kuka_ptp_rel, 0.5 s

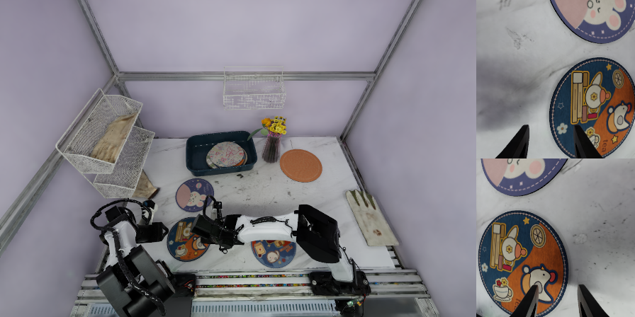R joints 74 121 86 -30 15 71, 171 159 53, 36 33 -87, 7 -94 -32, 39. L joints 41 65 30 -50 28 38, 179 352 58, 38 -30 -88, -5 -95 30, 40. Camera -131 58 877, 64 -1 -77, -2 -100 0

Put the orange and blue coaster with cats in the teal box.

R: PTP_REL {A1 -0.12, A2 0.48, A3 -0.08, A4 0.50, A5 -0.16, A6 -0.10}
R: GRIP(37.6)
L: PTP_REL {A1 0.21, A2 0.59, A3 -0.72, A4 1.29, A5 0.20, A6 0.41}
L: GRIP(39.4)
